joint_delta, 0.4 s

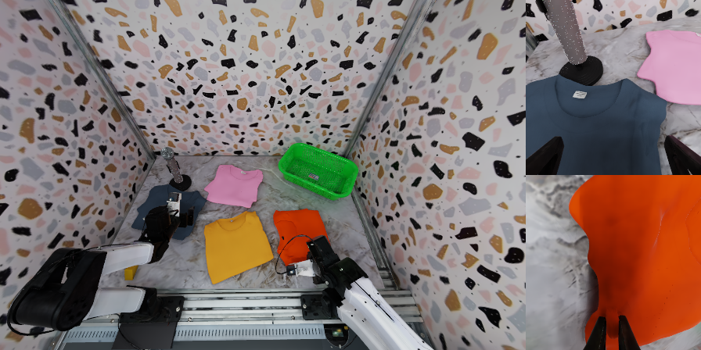R joints 24 37 17 -51 7 -74, 136 -265 36, 36 2 -93, 93 12 36, 9. L joints -7 82 17 38 -7 5, 356 280 86, 90 1 -44, -5 -99 -13, 93. Camera -56 -59 798, 64 -2 -77, -1 -100 1

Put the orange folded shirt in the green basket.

R658393514489692694491
